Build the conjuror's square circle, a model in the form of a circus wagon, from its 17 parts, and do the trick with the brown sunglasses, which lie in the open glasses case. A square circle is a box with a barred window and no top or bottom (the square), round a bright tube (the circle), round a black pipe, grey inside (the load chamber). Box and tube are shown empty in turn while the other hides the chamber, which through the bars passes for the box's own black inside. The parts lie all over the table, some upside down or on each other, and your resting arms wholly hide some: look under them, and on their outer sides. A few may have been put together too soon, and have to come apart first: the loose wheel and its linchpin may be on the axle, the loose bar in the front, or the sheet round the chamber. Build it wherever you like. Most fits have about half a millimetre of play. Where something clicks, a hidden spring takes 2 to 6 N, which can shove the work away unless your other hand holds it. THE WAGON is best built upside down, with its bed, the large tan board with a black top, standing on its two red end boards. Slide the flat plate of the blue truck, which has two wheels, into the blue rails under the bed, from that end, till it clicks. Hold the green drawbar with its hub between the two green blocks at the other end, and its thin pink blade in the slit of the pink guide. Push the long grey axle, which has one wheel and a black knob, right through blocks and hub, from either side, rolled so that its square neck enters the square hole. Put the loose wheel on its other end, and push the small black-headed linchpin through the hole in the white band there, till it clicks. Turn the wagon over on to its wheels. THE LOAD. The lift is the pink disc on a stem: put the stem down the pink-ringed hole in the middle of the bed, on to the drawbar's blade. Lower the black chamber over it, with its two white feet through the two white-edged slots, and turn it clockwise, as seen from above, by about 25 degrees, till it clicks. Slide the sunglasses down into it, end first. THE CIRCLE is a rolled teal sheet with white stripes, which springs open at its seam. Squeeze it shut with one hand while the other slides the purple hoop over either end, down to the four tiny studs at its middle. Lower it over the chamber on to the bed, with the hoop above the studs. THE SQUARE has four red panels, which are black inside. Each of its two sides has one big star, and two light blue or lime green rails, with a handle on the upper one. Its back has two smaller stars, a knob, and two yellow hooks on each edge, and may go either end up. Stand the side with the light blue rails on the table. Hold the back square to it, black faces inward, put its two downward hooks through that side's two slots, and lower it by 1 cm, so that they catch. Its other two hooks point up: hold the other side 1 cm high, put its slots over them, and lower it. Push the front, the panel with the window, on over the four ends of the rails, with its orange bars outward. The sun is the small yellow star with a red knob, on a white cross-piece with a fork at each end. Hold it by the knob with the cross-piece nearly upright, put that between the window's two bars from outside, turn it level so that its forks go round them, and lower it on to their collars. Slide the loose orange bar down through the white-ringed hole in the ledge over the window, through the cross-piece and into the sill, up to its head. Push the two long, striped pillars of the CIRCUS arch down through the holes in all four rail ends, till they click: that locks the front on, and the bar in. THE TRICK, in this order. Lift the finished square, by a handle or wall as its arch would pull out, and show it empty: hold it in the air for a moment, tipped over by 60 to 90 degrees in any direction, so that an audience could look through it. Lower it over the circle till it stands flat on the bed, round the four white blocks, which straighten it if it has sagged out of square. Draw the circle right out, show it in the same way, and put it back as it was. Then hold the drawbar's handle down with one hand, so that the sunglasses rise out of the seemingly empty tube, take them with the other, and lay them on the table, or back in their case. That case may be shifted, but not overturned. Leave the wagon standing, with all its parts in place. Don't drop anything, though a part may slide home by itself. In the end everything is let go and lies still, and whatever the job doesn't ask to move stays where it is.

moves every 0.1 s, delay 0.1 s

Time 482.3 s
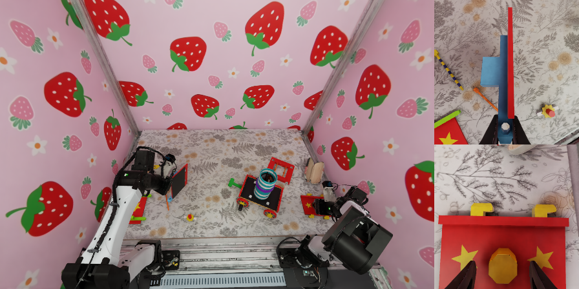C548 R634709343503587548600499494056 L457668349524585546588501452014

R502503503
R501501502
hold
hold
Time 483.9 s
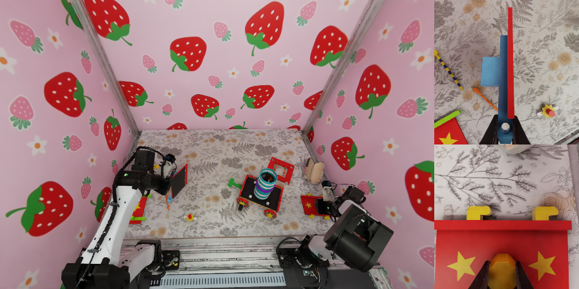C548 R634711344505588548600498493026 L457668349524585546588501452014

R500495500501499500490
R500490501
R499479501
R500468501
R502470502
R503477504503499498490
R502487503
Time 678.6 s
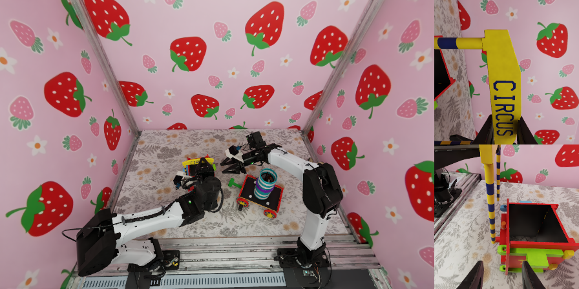C548 R513667367408536482481498598041 L493644360483507598502400507023

L500494499505499497490
L499493499504500497490
L499495499503500498490
L500497499503501498490
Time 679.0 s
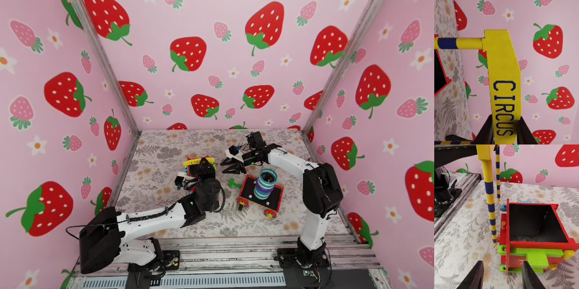C548 R513667367408536482481498598041 L494643360482504598501400504023

L500497499502501498490
L500498499502501498490
L501496499502501498490
L501497499
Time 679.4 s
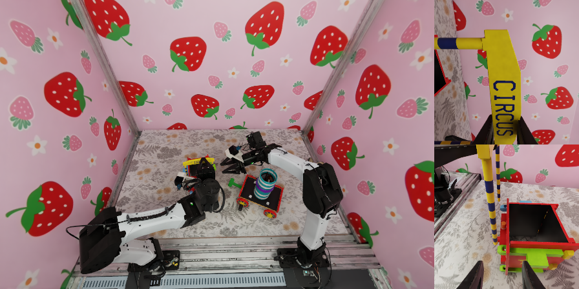C548 R513667367409536483481498598041 L493643360482503598501400503023

L501498500
hold
hold
hold
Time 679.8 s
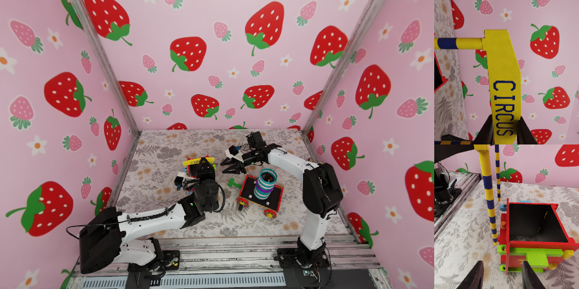C548 R513667367409537483481498598041 L493642359482502598500400502023

hold
L499502503
L499504505
L499505507
L499506508
L499507509
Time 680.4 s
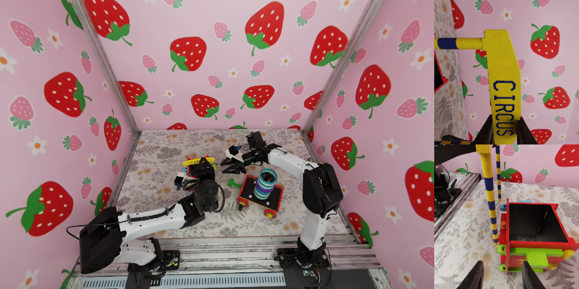C548 R513667367409537483481498598041 L493643360482502598499400502023

L500508509500500501490
L501505507
L502503505
L501501503
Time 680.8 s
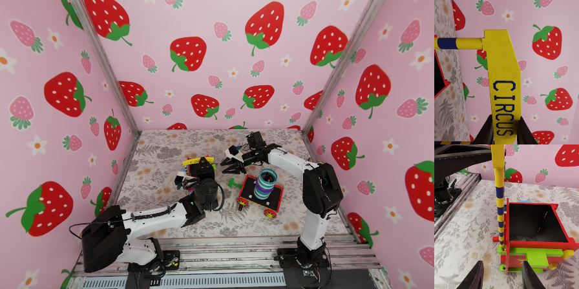C548 R513667367409537483481498598041 L493644362481502598500400502023

L501501503
L501502503
L501502503
L501502502
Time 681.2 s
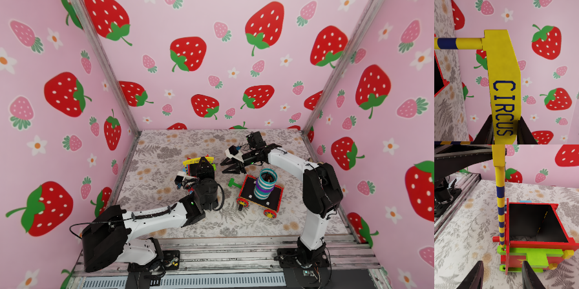C548 R513667367409537483481498598041 L493645362482502598500400502023

hold
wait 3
L499500501
L499501501
hold
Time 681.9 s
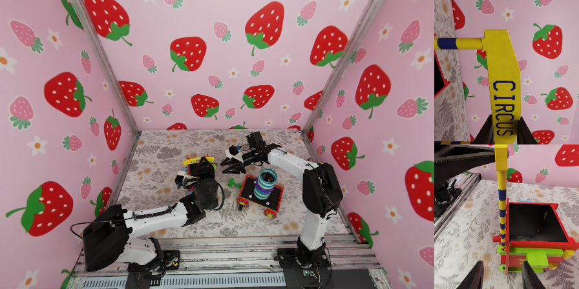C548 R513667367409537483481498598041 L493645362482502598500400502023

hold
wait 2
L500503500
L500505500
L500507500
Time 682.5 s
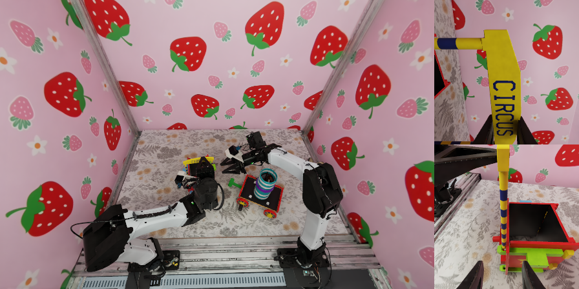C548 R513667367409537483481498598041 L493645363482502598500400502023

L500508500
L500508500
L500507500
L500509500
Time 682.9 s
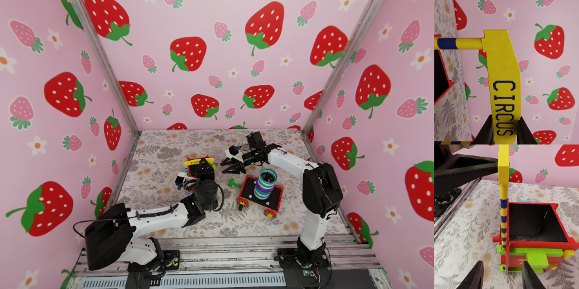C548 R513667367409537483481498598041 L493648363482502598501400502023

L500509500
L500506500
L500502500
hold
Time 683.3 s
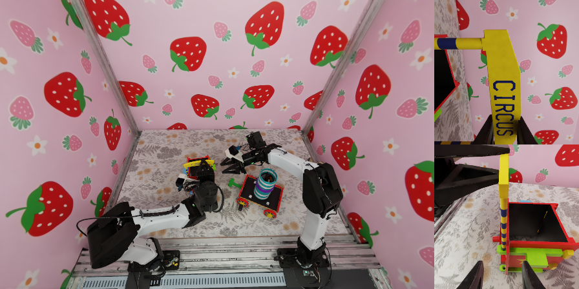C548 R513667367409537483481498598041 L493651363482502598501400502023

hold
hold
L500506500
L500513500500500500490
L500519500
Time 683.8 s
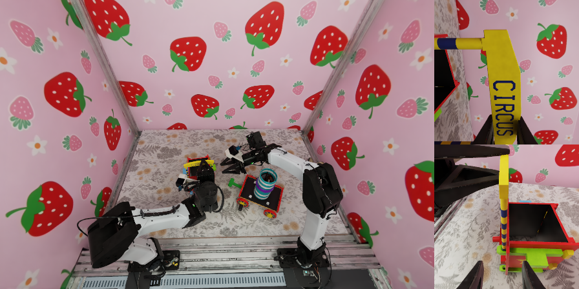C548 R513667367409537483481498598041 L493651363482502598501400502023

L500520500
L500518500
L500517499
L500517499
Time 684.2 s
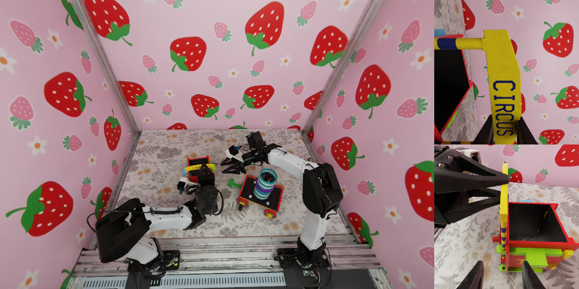C548 R513667367409537483481498598041 L493659363482503598503400503023

L500517499
L500516499
L500516499
L500514499502500497490
